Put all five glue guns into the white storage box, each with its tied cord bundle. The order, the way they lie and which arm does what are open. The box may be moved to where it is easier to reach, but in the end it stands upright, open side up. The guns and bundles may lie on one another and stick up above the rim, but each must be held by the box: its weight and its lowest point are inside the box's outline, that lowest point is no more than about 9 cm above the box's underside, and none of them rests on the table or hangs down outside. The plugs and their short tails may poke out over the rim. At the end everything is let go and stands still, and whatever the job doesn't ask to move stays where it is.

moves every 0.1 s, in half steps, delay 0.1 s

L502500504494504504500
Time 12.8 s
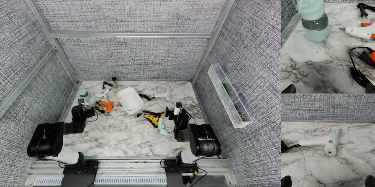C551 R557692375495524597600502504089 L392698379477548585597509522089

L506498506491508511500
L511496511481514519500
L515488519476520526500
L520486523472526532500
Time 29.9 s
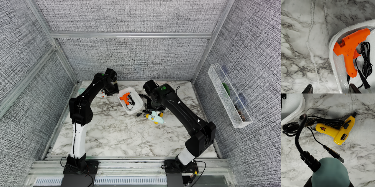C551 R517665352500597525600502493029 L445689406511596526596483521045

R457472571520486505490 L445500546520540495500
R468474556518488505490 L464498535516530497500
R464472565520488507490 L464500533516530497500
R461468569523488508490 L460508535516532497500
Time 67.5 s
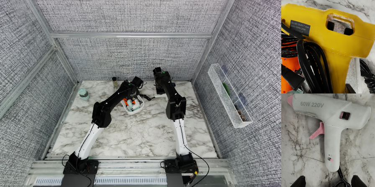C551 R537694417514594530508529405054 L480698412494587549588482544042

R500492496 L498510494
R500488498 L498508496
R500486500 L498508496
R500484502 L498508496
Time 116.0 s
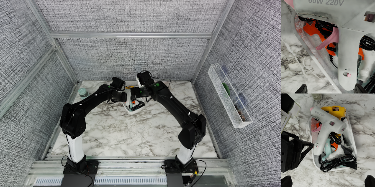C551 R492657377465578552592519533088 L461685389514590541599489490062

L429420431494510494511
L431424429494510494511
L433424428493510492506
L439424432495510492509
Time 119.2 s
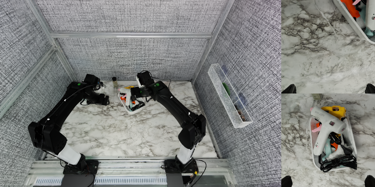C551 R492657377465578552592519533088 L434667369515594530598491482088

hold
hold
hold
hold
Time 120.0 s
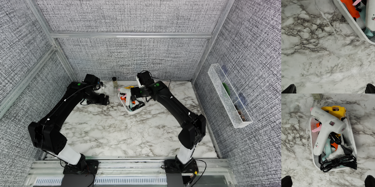C551 R492657377465578552592519533088 L434667369515594531598490482088

done
